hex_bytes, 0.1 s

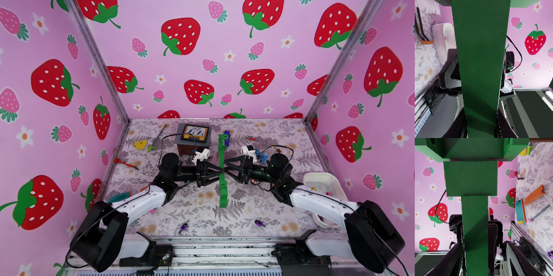R 71 634 382, -97 1 26, 1 100 -2, 54. L 45 625 345, 100 0 -1, 0 -100 1, 28. Camera 885, -1 77 64, 100 1 0

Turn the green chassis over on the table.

7FA7FE8258008008006D5800800800800800800FFF
